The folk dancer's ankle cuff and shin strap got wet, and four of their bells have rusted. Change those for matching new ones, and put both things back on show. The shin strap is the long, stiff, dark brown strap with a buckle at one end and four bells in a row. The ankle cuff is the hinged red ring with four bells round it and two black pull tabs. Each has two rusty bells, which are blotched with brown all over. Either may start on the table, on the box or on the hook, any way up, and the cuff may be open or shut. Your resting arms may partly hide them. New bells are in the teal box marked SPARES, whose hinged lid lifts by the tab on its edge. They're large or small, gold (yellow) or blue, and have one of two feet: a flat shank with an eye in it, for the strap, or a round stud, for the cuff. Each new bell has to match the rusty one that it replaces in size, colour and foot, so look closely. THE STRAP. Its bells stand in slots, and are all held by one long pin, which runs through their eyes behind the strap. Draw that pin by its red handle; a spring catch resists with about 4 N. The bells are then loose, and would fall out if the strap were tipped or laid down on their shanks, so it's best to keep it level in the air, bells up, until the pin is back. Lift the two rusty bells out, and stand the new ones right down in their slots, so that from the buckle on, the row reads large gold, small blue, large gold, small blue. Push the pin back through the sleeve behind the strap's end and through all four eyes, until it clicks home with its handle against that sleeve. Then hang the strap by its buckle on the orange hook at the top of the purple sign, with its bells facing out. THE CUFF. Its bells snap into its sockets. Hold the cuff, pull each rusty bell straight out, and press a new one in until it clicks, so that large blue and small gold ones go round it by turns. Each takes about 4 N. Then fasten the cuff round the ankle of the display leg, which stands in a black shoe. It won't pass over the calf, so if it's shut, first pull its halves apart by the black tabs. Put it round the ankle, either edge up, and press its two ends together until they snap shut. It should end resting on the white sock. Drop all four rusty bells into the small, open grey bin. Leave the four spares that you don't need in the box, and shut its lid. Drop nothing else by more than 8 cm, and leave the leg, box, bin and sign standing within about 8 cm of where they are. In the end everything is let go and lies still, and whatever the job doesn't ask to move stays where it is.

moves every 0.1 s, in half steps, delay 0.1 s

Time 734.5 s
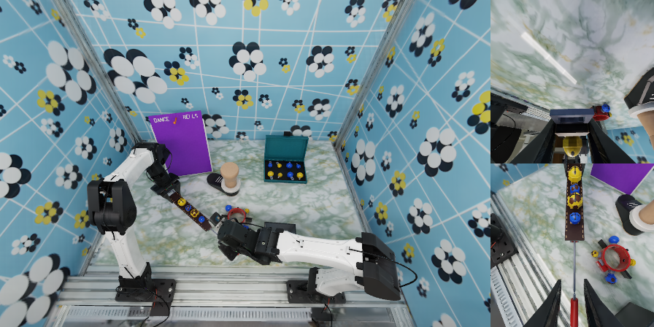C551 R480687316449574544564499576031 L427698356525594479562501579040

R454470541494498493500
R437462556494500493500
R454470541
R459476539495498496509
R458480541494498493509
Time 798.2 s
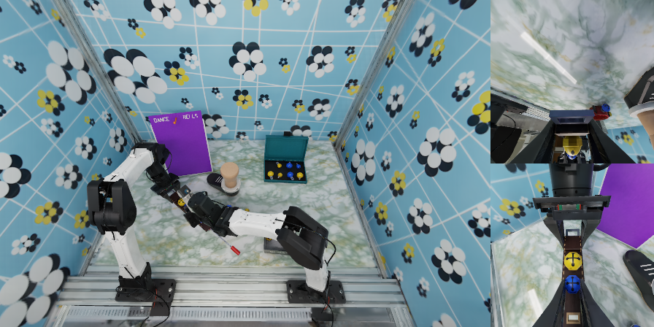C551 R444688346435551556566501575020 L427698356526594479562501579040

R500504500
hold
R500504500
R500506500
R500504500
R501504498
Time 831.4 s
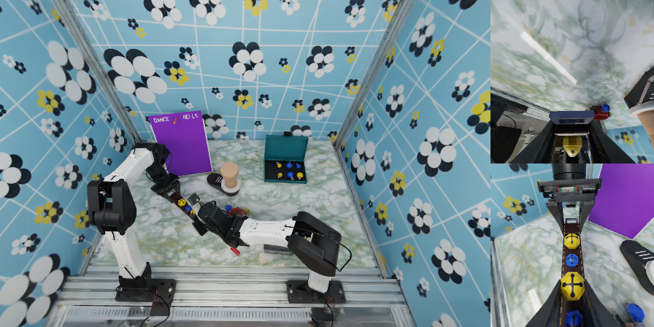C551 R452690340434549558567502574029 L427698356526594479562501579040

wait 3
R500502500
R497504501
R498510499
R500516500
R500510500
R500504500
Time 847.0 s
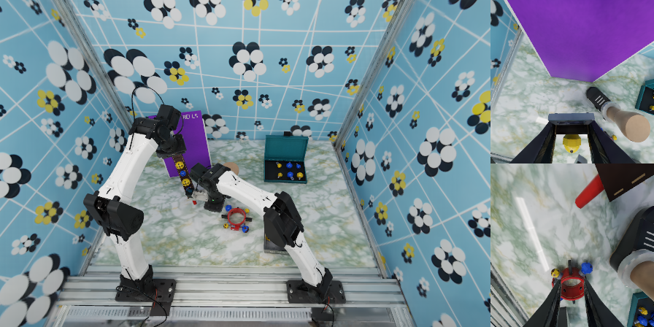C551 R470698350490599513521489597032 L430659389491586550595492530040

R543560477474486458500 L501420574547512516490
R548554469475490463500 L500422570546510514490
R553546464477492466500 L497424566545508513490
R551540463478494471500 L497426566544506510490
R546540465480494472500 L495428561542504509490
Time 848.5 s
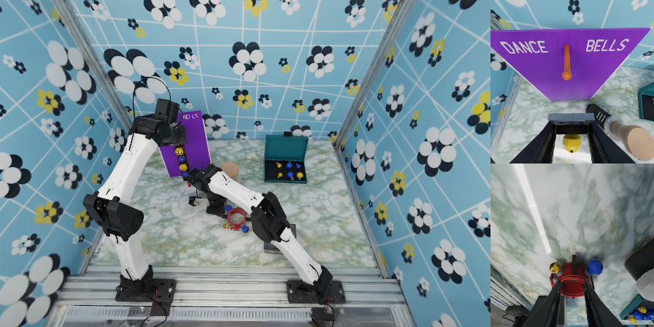C551 R475707348509600501512498599032 L431650401492572569599498514040

R497496503 L498454530524498500490
R497496503 L500460524520498498490
R497498503 L503466519517500496490
R497498503 L503476512512500497490
R497496503 L503488508507500499490
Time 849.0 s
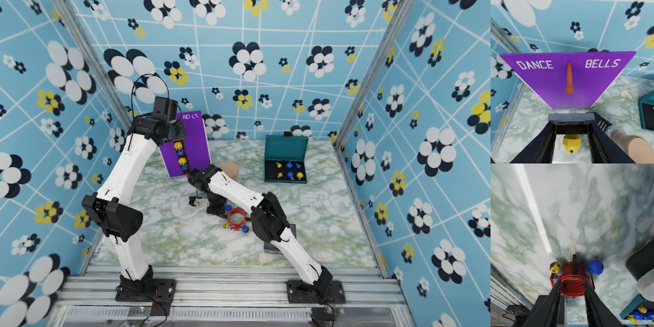C551 R475707348509600501512498599032 L430645405490565575599498515040

R497496503 L502496505
R495498502
L500504500
L500506500
L503506499
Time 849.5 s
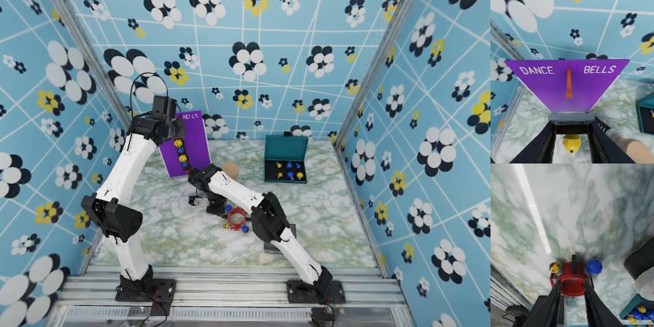C551 R475706348509600502512497599032 L430644406490563577599497515040

L503504499
L500504500
L498504499
L500504500
L503504499
R495514507504500506500 L499504508503500499490
R491528511505500509500 L497504518504500500490
R501546509504500506500 L494510524
R505542509506502507500 L493518527506502501490
R508534506506502507500 L491524531
R507520505506500507500 L491528531500500500490
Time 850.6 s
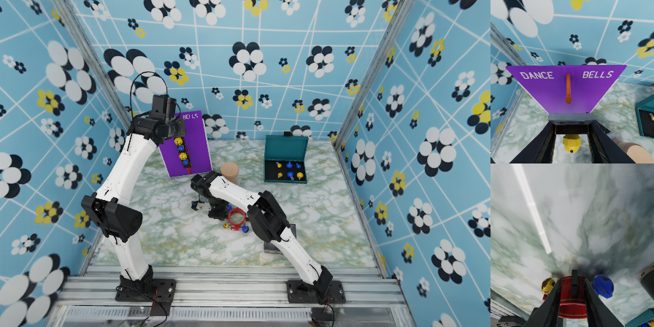C551 R476718348511599500513499599032 L430643408490561579599497515040

R497492507507500509500 L494518528
R493478510509500510500 L500522530
R497476507506500507500 L501528533
R500476504506500507500 L501532533
R500476504504500506500 L500534530
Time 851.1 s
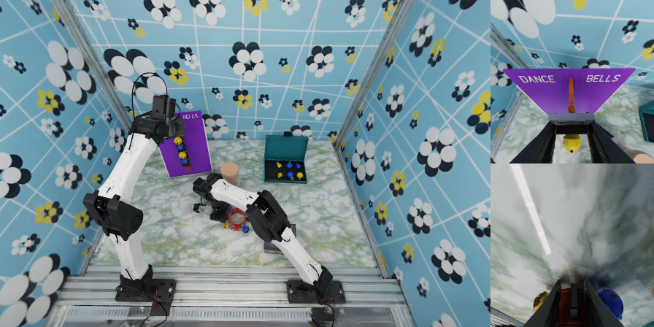C551 R477722348510599501513498599032 L429645411489560579599497516040

R501476503504500506500 L501534529
R500476504505500504500 L499536532
R501480503 L498544534
R500488500501500503468 L498548540
R502498496500500500468 L497550542494502499490
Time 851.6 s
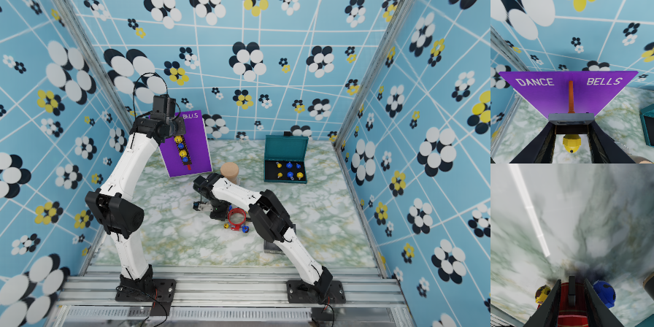C551 R476719349507600503513496599023 L428645413489558580599496516040

R503504497498498499487 L498550540494502499490
R503506497499498497493 L498538536496504500490
R503506497499500497493 L498528530
R503506497499500497493 L499522528
R503504497 L499524528499502497490
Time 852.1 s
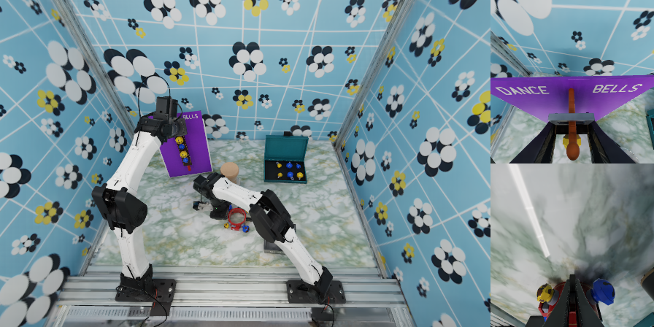C551 R476718349507600503513496599008 L428650417489561579599498515040

R502504496 L500526524
R502504496 L501524522
R501504498 L501522518
R501504498 L502522516
R501504498 L502522516
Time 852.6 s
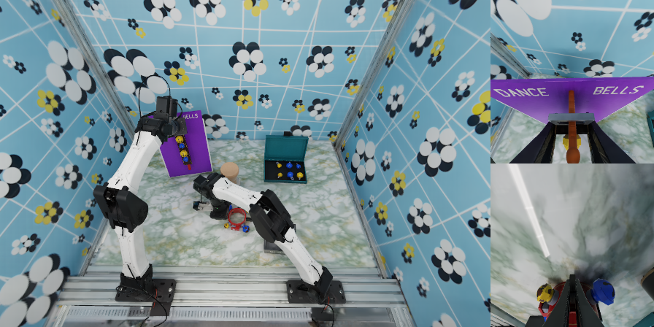C551 R476718349507600503513496599008 L427651419489560579599498515040

R501504498 L500524515
R501504498 L501522513
R503504499 L501514509
R501504498 L501504503
hold
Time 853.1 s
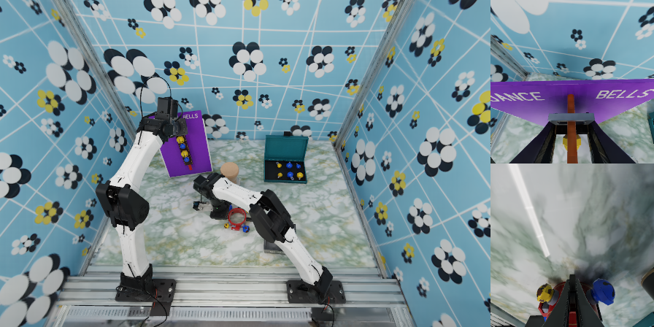C551 R477718349507600503513496599008 L427653421490561579599497515040

hold
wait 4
R505484493496500498493
R512468488493502495493
R507440494493512501493
R497416503496522509493
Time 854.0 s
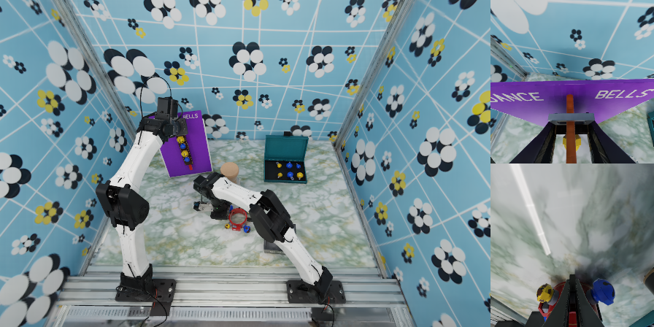C551 R478717348509600501513497599008 L428653421491561579599497515040

R493414512498536519493
R494422513497546523493
R499426513493550525493
R494412515496552529493
R488398519498554534493
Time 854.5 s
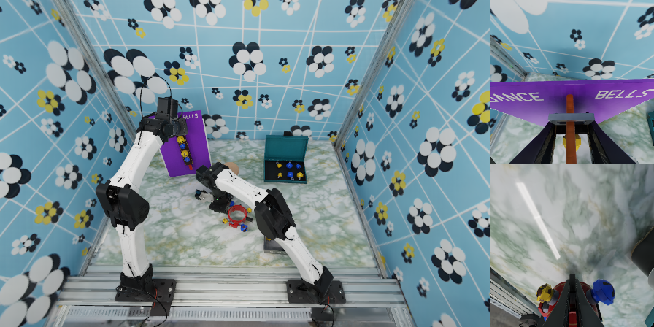C551 R478708351503600497535502594008 L428653421491561579599497515040

R486390518500554535493
R484384517502554536493
R486386518502554536493
R485388520502554536493
R486390522502554536493
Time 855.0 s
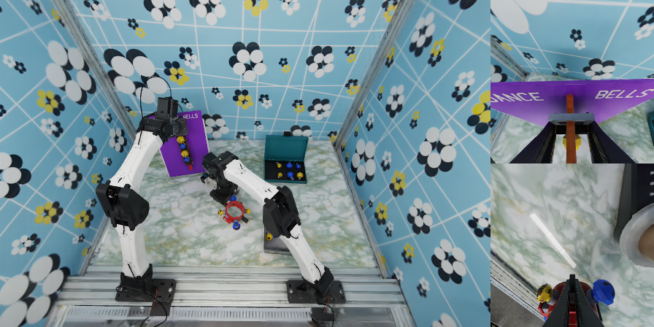C551 R478698355489599496562510578008 L428653421491561579599497515040

R487388525503552538493
R487388525505552539493
R485384529507552540493
R483386530507552540493
R481390533507552540493 L500502500500500500523
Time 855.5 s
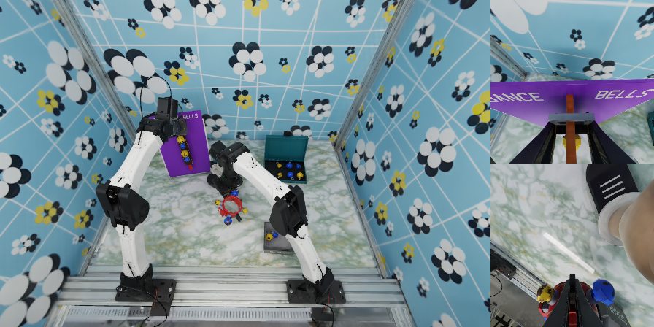C551 R479687359477597500582519554008 L428653421491561579599497515040

R482390538507552540493 L500502500500500500523
R482384542509552541493 L502486481499498502521
R483380545510552542493 L500466465503498503500
R484380543512550542493 L509448443508500506500
R485384539513546540493 L517432425516502509500
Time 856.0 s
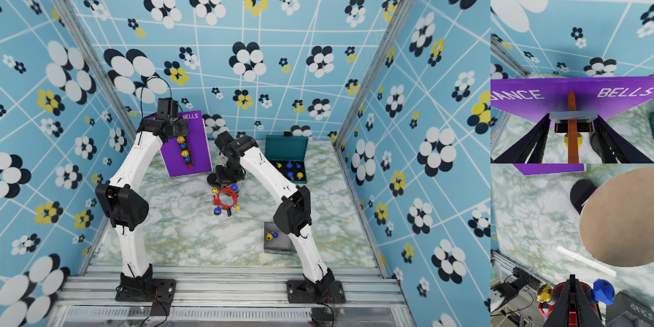C551 R480679365468594507592530525008 L427654419489562578599498515062

R485392535512538538493 L522426429522504510500
R482398536515532537493 L533446434525510513500
R484400537515530535493 L532474435523512517500
R485402539516530533493 L534502432520512519500
R486404533517524531493 L530494452519510517500
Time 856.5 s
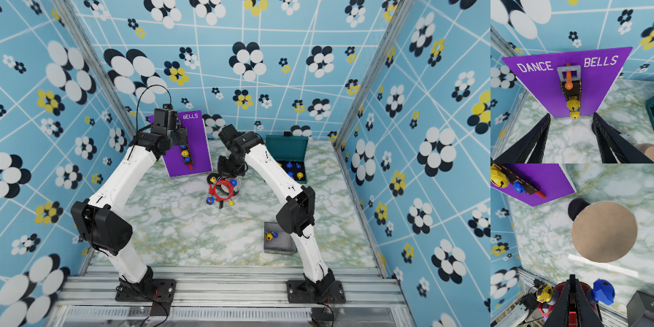C551 R480673370462592514593538503008 L430649403489555583599505510062

R486408538519522532493 L525486452521510516500
R487418540518524529493 L519484447523510517500
R487416545519526532493 L518496429521512518500
R486418542520522530493 L516488444520510515500
R490422544520522528493 L515486445521510516500
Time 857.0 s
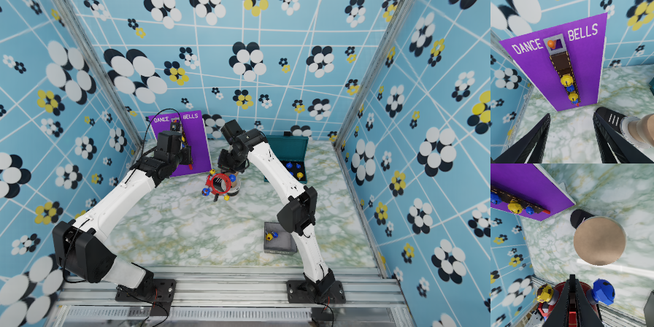C551 R480669375459589520589544489008 L434655389491549586599516501062

R492428544519522528493 L513492440521510518500
R493432547519526528493 L515504426519512521500
R493436541518520525493 L511494444517510516500
R494438530519514521493 L514490447520508515500
R492432523520508519493 L518492443521508516500
